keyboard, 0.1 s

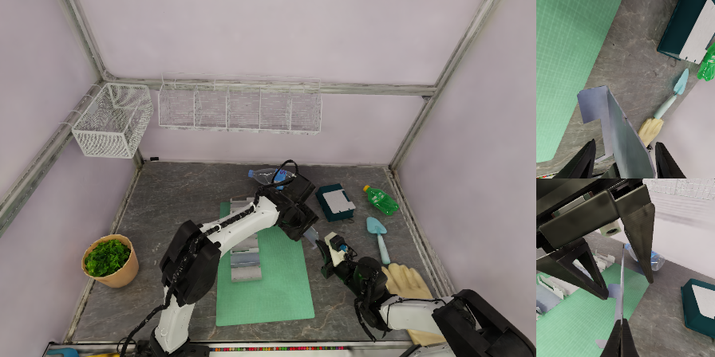R 198 736 392, -54 15 82, 82 -13 56, 1. L 163 725 438, 51 84 19, 66 -53 53, 51. Camera 881, 4 75 66, 100 -6 0

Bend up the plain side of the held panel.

R> d1 x1 L> x1
